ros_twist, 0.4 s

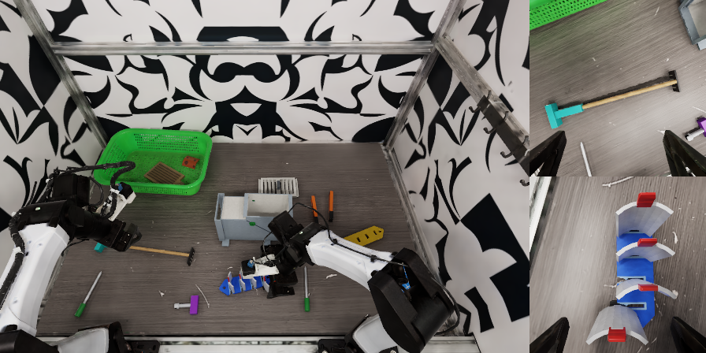R 178 -73 55, -12 47 -87, 97 23 0, 89. L 265 305 174, 37 -18 -91, -43 -90 0, 88. Camera -108 -57 884, 62 -1 -79, -1 -100 1

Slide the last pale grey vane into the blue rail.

right_twist: {linear: {x: 0.020, y: 0.007, z: -0.048}, angular: {x: -0.11, y: -0.07, z: 0.12}}
right_gripper: {position: 0.090}
left_twist: {linear: {x: 0.000, y: 0.000, z: 0.000}, angular: {x: 0.00, y: 0.00, z: 0.00}}
left_gripper: {position: 0.088}
